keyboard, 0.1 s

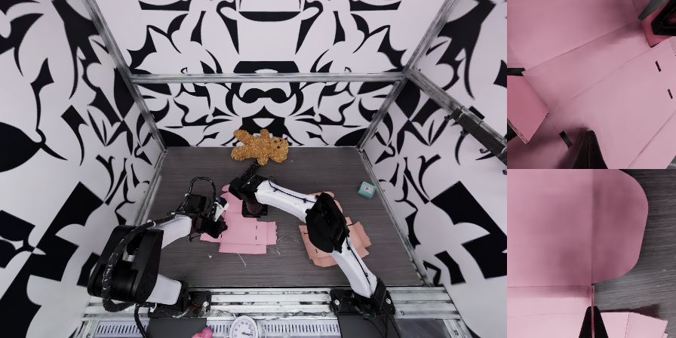R 16 771 363, 9 99 12, 99 -8 -5, 1. L -117 786 309, 55 81 22, 76 -38 -53, 0. Camera 802, 0 78 62, 100 0 0

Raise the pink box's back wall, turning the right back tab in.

R> x1 L> d4 r10 w3
